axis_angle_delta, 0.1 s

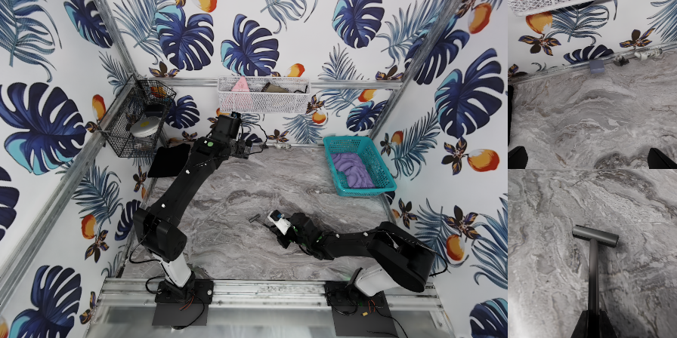R 229 -19 42, 46 66 -60, 82 -57 -1, 9. L 451 142 313, 77 -8 -63, -20 -97 -12, 93. Camera -125 63 881, 63 0 -78, 1 -100 1

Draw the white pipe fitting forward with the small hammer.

right position: 1.4 1.6 4.0; rotation: 0.78 -0.63 0.00 8.9; gripper: 0.0
left position: 0.0 0.0 0.0
